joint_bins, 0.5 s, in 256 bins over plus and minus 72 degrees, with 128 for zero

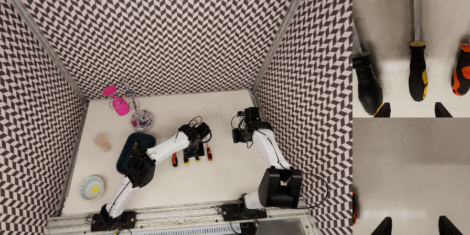R joints -7 85 65 -51 -3 -8, 328 -338 131, 34 0 -94, 1 -100 0, 50. L joints -54 136 121 -66 6 -55, 278 -108 54, -1 -17 -98, 1 -98 17, 49. Camera -93 -8 993, 55 -1 -84, -7 -100 -3

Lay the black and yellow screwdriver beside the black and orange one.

128 128 128 128 128 128 141 128 103 102 128 119 134 142
